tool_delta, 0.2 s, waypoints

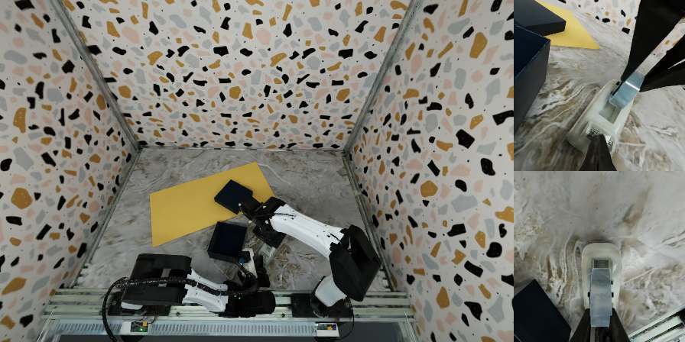R 68 786 321, 12 99 11, 80 -3 -59, 16. L 31 827 263, 31 31 90, 88 -44 -16, 0. Camera 879, 2 77 63, 100 -2 0

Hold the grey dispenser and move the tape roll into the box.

R504503478502500500492 L489496500500492503500
